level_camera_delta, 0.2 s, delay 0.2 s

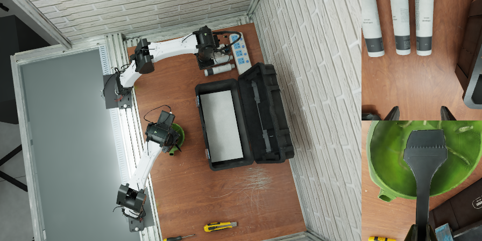R -39 1201 55, 32 94 -11, 63 -12 76, 11. L 100 1163 426, 5 100 1, 25 0 -97, 46. Camera 1332, -1 99 13, 100 1 0

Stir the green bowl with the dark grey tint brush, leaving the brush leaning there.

R508501465501500499489 L500500500500500500499
